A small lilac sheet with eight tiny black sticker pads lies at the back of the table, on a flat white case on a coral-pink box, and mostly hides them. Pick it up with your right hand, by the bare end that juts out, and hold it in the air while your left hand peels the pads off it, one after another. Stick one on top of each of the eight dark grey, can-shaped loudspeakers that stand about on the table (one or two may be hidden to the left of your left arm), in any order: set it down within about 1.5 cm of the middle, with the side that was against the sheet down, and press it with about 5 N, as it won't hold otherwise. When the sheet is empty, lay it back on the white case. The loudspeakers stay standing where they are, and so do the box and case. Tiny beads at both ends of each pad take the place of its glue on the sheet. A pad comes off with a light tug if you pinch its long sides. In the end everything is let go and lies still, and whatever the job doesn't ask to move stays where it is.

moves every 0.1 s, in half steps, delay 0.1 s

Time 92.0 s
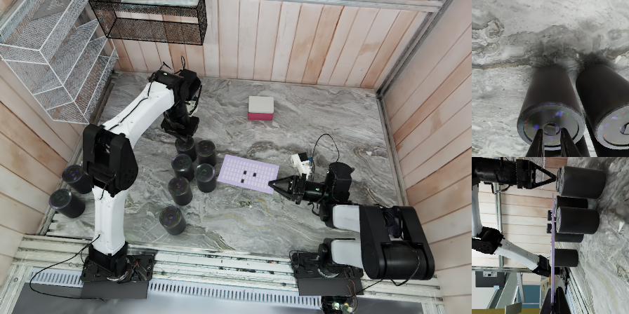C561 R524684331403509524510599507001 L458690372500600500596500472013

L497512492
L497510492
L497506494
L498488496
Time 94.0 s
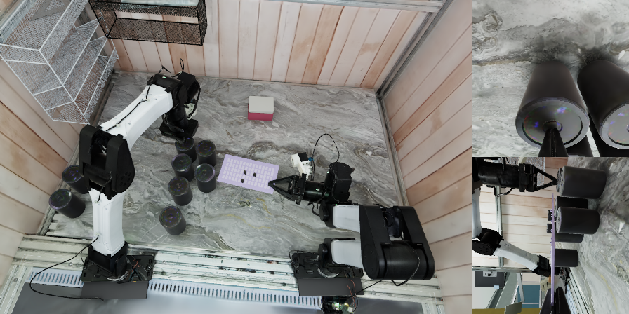C561 R524684331403509524510599507001 L457691370500600500596500472000

L502528504
L502528504
L502528504
L502528504
L502528504
L502528504
L502494504
L502462504
L531436486498500498519
L558420461500500496519
L600434420497500494514
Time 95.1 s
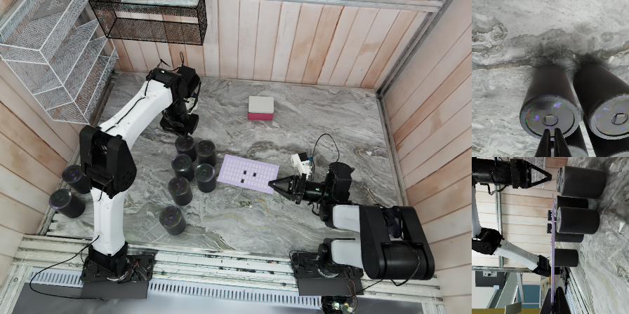C561 R524684331403509524510599507001 L461684371502600504596499471017

L629444395495498494500
L644450387501494490500
L647450391505488487500
L643464397506484485500
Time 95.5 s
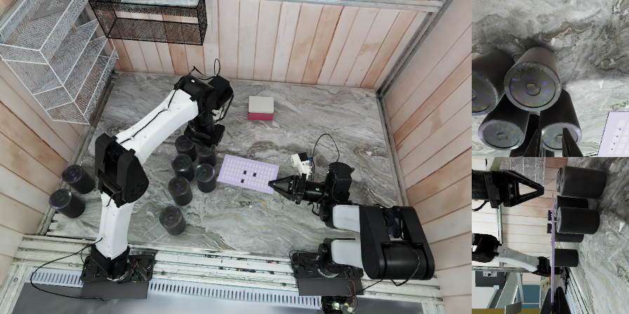C561 R524684331403509524510599507001 L484680354503600502594498465017

L644476405508482485500
L613492431506484485500
L582506457505484489500
L541524487502484496500
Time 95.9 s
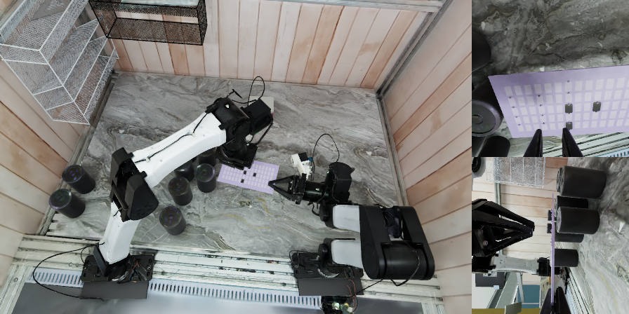C561 R524684331403509524510599507001 L503677340509599506593493465017

L517536508500484500500
L505536509498488502500
L501528508498492504500
L501518508500494504500
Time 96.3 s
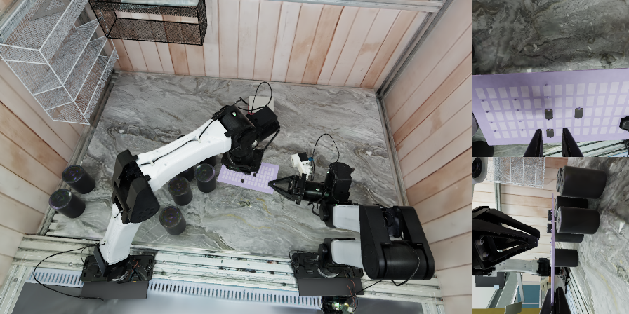C561 R524684331403509524510599507001 L507680339512599507595491469017

L501514506
L499514506498496504500
L497514506498496504500
L496514504498496504500
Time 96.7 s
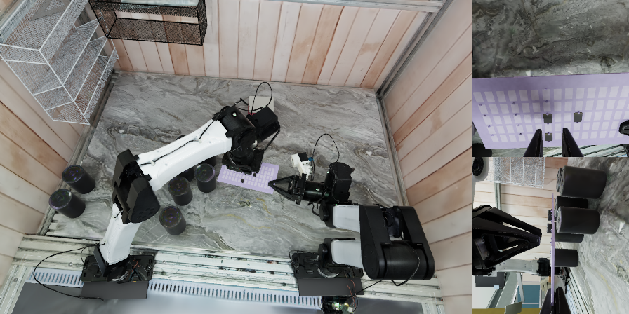C561 R524684331403509524510599507001 L507681339512599508595491470017

L498508502
hold
hold
hold
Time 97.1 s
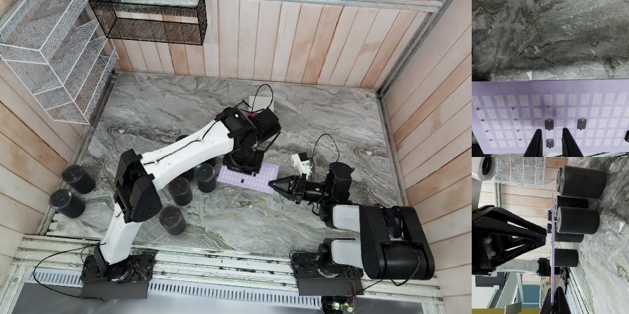C561 R524684331403509524510599507001 L507682339510599508596492471017

hold
L498510502
L499520506500498500500
L499520506
L499514506
L501506506
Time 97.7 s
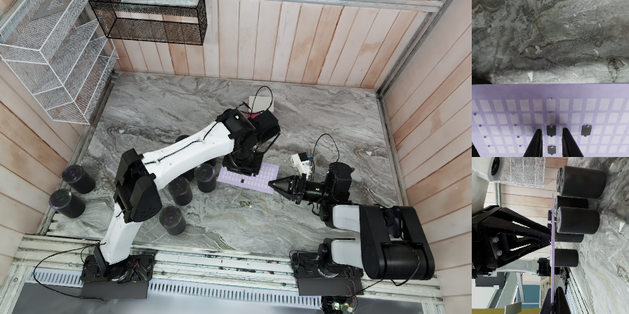C561 R524684331403508524510599507001 L507684340510599507596493472018

L500504504
L498504502
L498504502
hold
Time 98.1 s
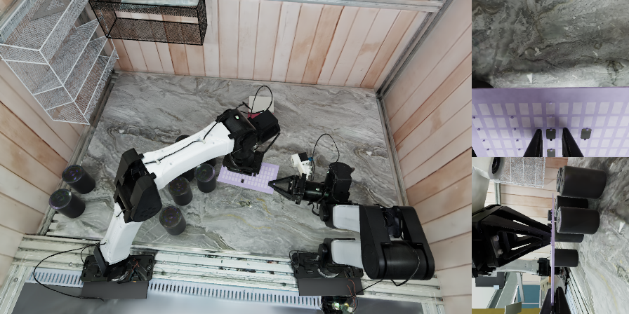C561 R524684331403509524510599507001 L507685340510599508596492472018

hold
hold
hold
hold
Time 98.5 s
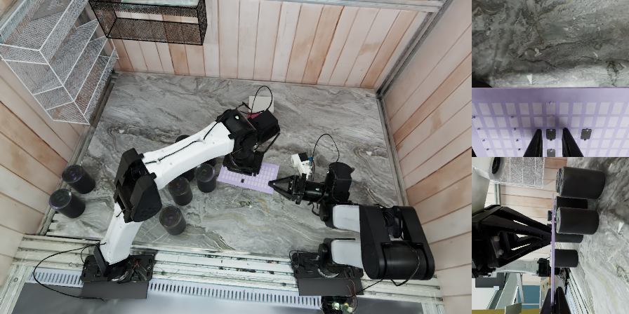C561 R524684331403509524511599507001 L507685340510599508596492472018

hold
L498500498498500500482
L498500498498500502482
L496500498498500502494
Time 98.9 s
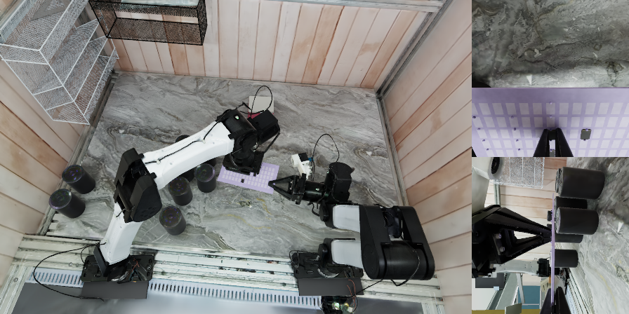C561 R524684331403509524511599506001 L507685340510599508596492472005

hold
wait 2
L496480496
L495460494
L465450478498506502496
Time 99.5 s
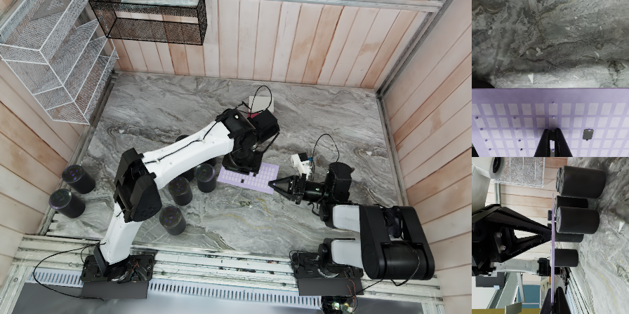C561 R524684331403508523510599509001 L506684340509599507596493473005

R502506502 L437448461498512502496
R502506502 L398456435498520504496
R502506502 L379446423500526500496
R502506502 L376448419504530496496
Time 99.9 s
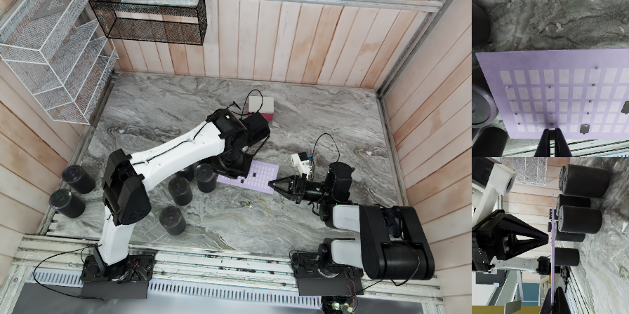C561 R524683330403508522510599509001 L491681332501600501595499468005

R502506502 L383460425503532494496
R500506502 L385484427502534496496
R500504502 L387498428500534498496
R500504502 L389516428500534498496
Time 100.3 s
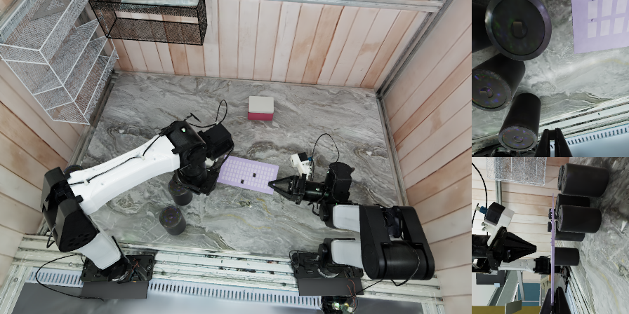C561 R524684330403508523510599508001 L469679318499600499590500456005

R500502502 L391528430500534498496
L422532449502530496496
L454532469504526496496
L491530491505518493496
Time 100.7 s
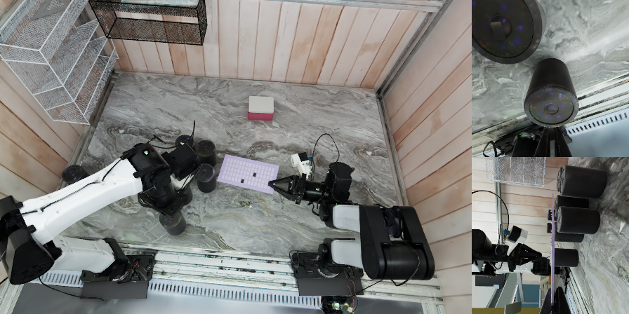C561 R524684331403508523510599507001 L452684308496600496584501446005

L506534501505512493496
L511520507507508491496
L513508509507506491496
L513498509507506491496
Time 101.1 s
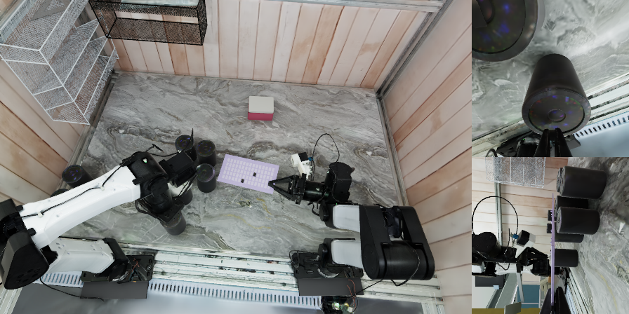C561 R524684331403508524511599507001 L452689307496600496582501443005

L511496507507504493496
L509496505505504493496
L506496503505504493496
L506496501503504494496
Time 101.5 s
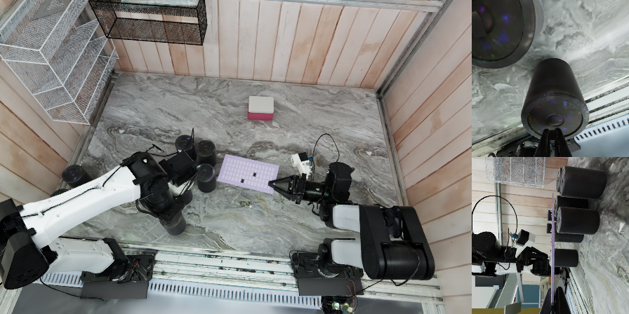C561 R524684331403508524510599507001 L453689308498600497582501442005

L504496500
hold
hold
hold
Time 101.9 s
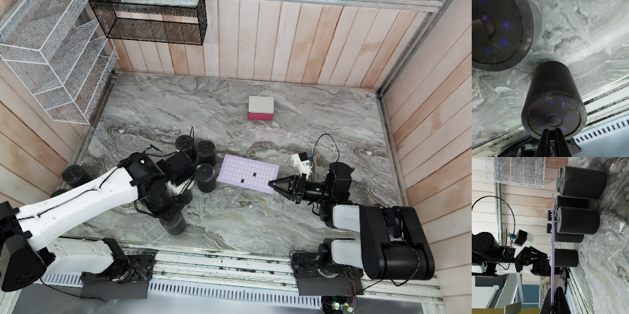C561 R524684331403508524511599508001 L453688308499600499581500441005

hold
L500508498
L500514498
L502518498
L504516500
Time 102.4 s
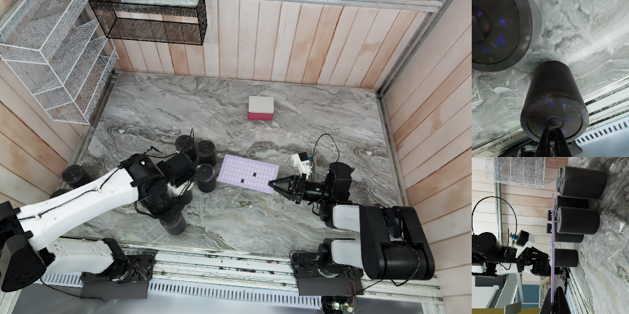C561 R524684331403508524510599508001 L452690308499600499581500441005

L504510502500500498514
L504506502500500498508
L504502502500500500505
hold
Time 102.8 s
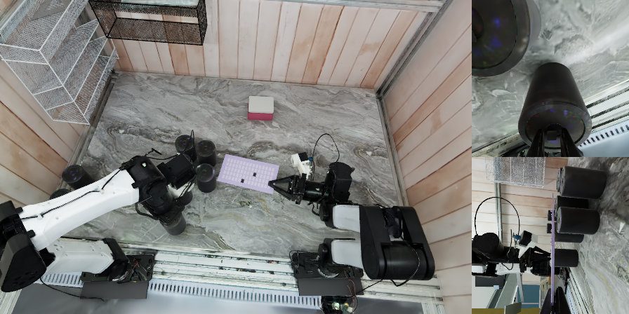C561 R524684331403508524510599507001 L453691308499600499581500441013

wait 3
L502484500
L502468500
L500462500
L500464500
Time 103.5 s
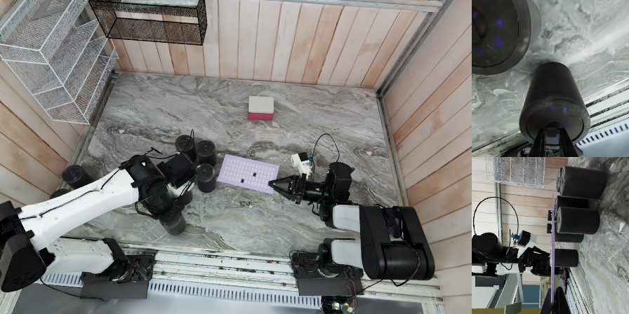C561 R524684331403508524510599507001 L453688308500600499581500441012

L496486496498498502487
L496502496498498502487
L498514498
L498524498
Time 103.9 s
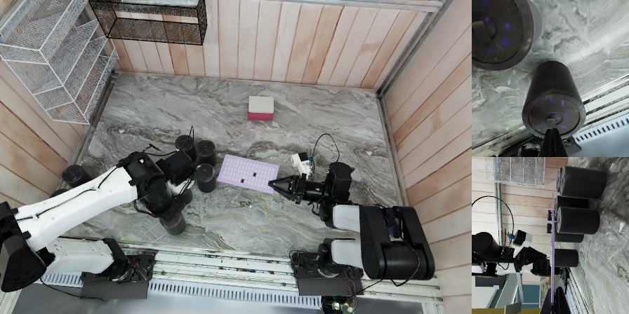C561 R524684331403508524510599507001 L453688308499600499581500441000

L498530498
L500530500
L502520502
L502514502
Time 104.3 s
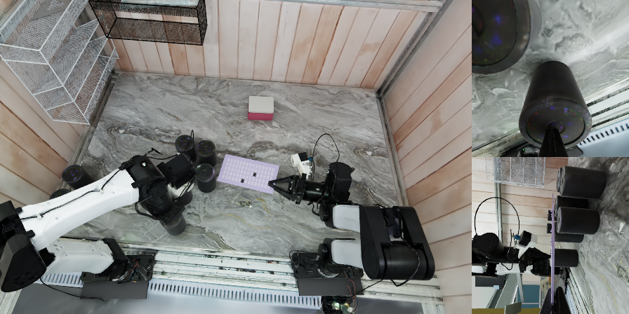C561 R524684331403508524510599507001 L452691308499600498581500441000

L502514502
L502514502
L502514502
L502512502
L502512502
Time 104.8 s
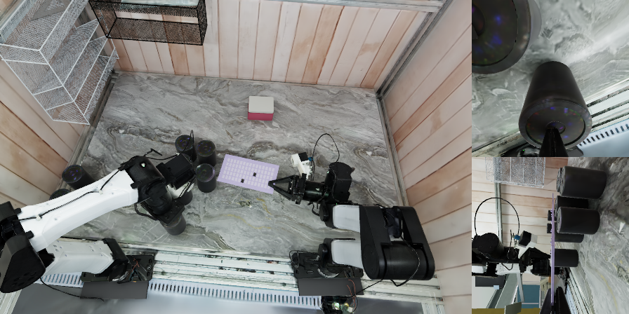C561 R524684331403508524510599507001 L452691308499600499581500441000

L502512502
L502512502
L502512502
L502512502
L502512502
L502512502
L502486502
L502462502
L532436516502492498519
L564414533503484494519
L606422550503476494514
L629440558501470494500
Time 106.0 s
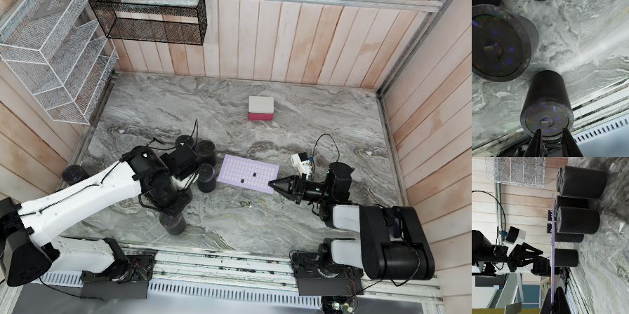C561 R524684331403508524510599507001 L462680314503600502583499445018

L644464562499466494500
L650476565501462492500
L651490567503460490500
L653500567503460490500
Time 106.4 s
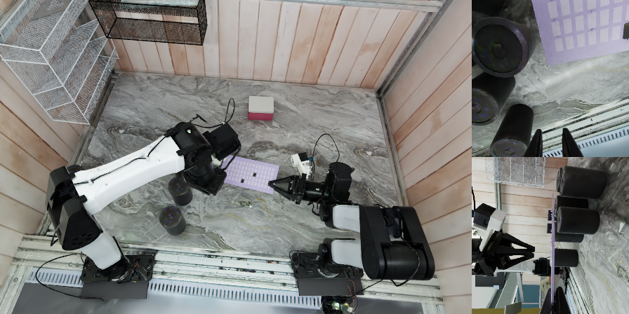C561 R524684331403508524510599507001 L487677326507600505591496458018

L617510551503468492500
L580516533501474494500
L536518512500484498500
L521514508502490498500
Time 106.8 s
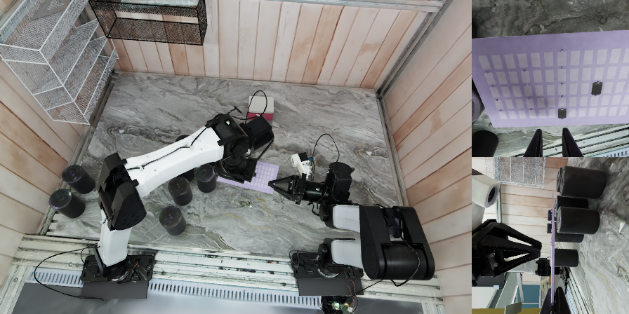C561 R524684331403508524510599507001 L502682333509599506595493471018

L515508506504494498500
L511504505
L506504501
L504506500
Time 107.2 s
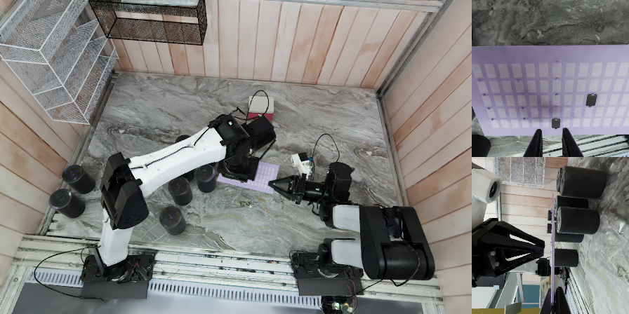C561 R524684331403508524510599507001 L504682334511599507596492473018

L502506498
L502506498
L502506498
L500504500
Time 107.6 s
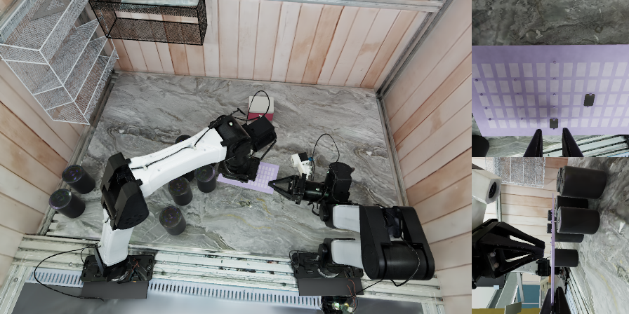C561 R524684331403508524510599507001 L504682333511599508596492473018

hold
hold
hold
hold
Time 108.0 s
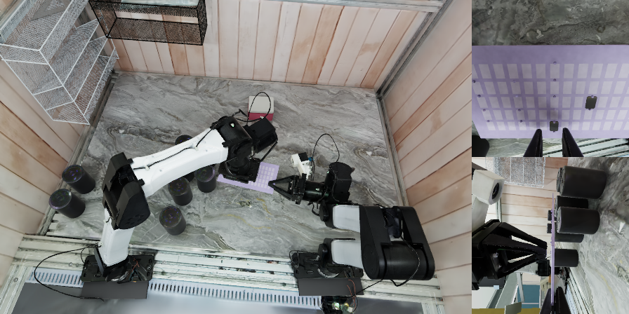C561 R524684331403508524510599507001 L504683334510599508596493473018

hold
L502508500
L506520497
L506520497
L504516498
L504508500
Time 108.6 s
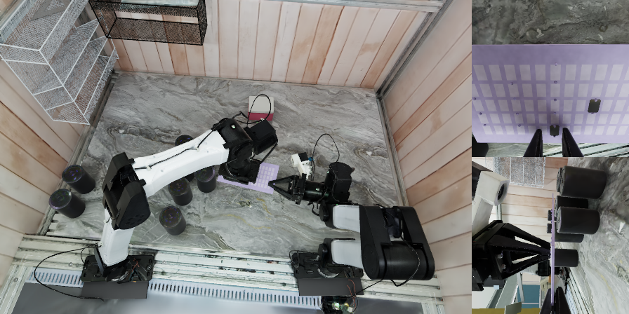C561 R524684331403508524510599507001 L504685333509599508596493473018

L504504502
L502506500
L502506500
L502504500
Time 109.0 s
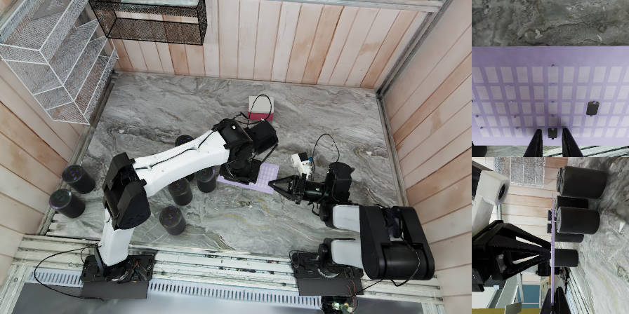C561 R524684331403509524510599507001 L505685333510599508596493473018

L500502500
hold
L500502500498502500482
L500500500500502500482
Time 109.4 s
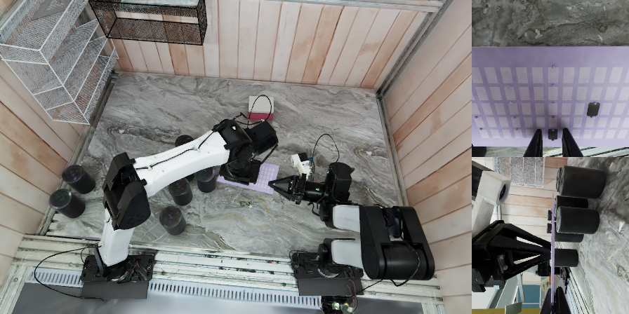C561 R524684331403509524511599507001 L505685334510599508596493473006

L500502498498502500494
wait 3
L498482496
L495462494
L454450499498494500496
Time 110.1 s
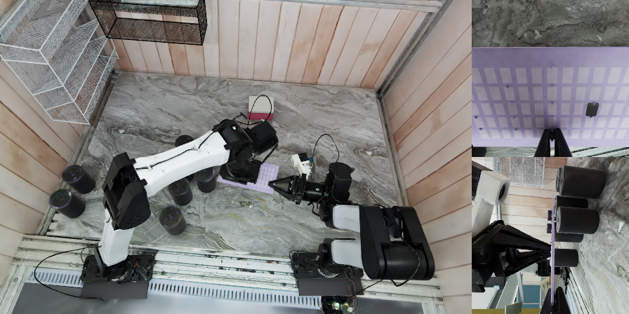C561 R524684330403508523510599507001 L505685333509599507596493473005

L412440504498488500496
R502504502 L360440504498480500496
R502504504 L310434510498474504496
R505510507496506498500 L259438521500466516496
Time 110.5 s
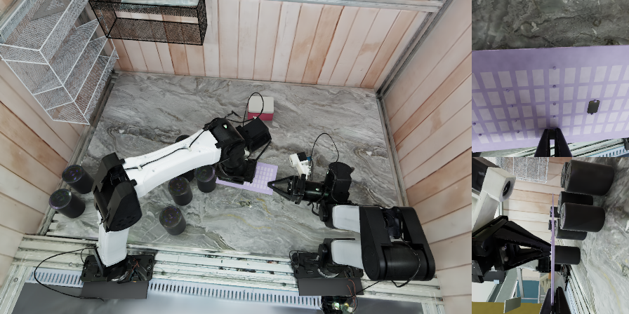C561 R523682329402507520509599512001 L501682331521598503595480474005

R509516509492508497500 L216448530500458532496
R505514506492506499500 L270462516502468518496
R504510504496504498500 L311476499499480510496
R502504502 L321484498499482506496
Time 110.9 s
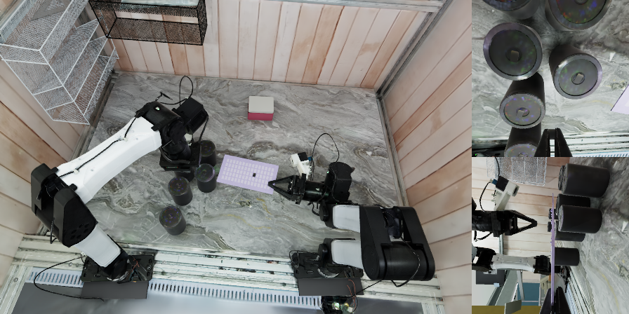C561 R524684330403508523510599507001 L459677337506600504600494500005

L319482502498482504496
L321484500498484504496
L325488498498486502496
L328494495498488502496
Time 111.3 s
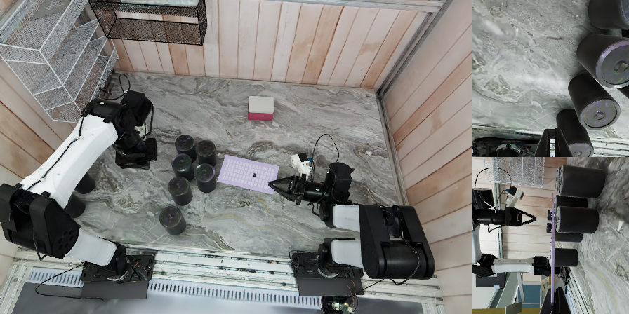C561 R524685331403509523511599507001 L428677340504600502598496518005

L330496495498488502496
L335500497498490502496
L337506500498490502496
L336516511496490502496
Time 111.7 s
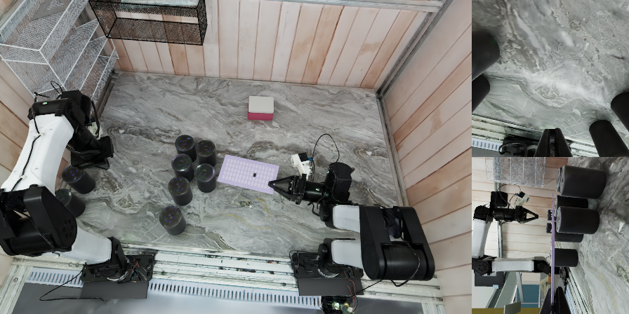C561 R524684331403509523511599508001 L403678339503600500595497532005

L335520517500490504496
L369518519503494508496
L407516517505498507496
L453514513507504507496
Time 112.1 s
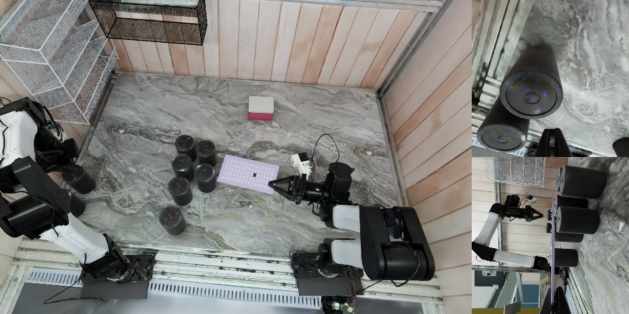C561 R524684331403509523511599508001 L377686340504600496591498542005

L478514515507504505496
L487506510507502505496
L492504503
L494500501
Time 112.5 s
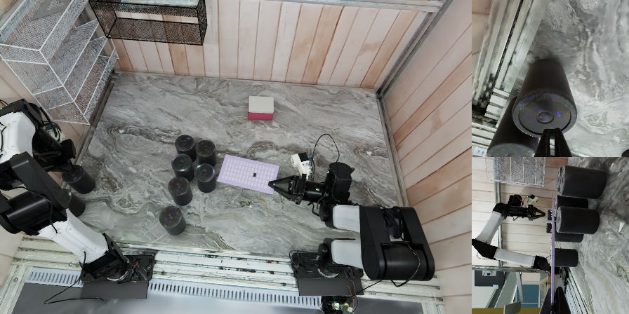C561 R524684331403509523511599508001 L375688342502600498592499540005

L494498499
L496496496
L496496496
L496496496
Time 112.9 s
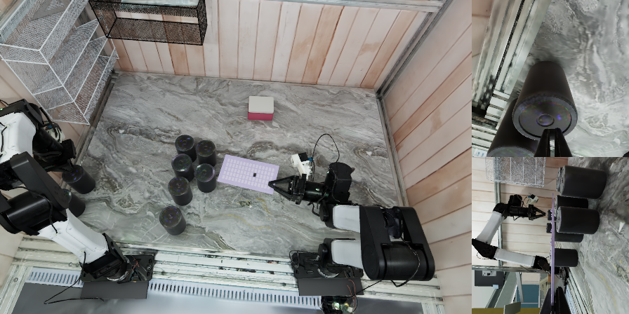C561 R524684331403509523511599508001 L375688342502600499592499540005

L496496496
L498496498
hold
hold
